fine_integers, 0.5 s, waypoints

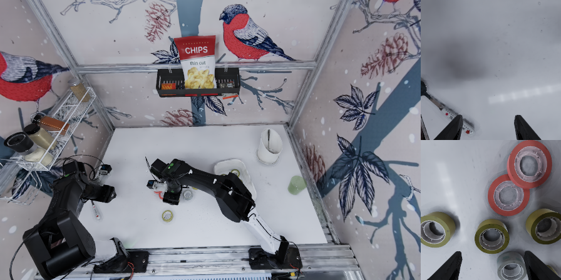R 250 116 55, 3 16 -99, 99 -17 0, 68. L 245 405 94, 28 -6 -96, -20 -98 1, 56. Camera -115 -51 886, 64 -1 -77, -2 -100 -1
24981,11645,5529,-23157,-19576,-1881,6761,24462,40490,9417,30583,-3024,4437,5555

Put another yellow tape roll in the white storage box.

25179,12219,3223,-23180,-19435,-2020,6824,24474,40494,9429,30584,-3027,4443,5607
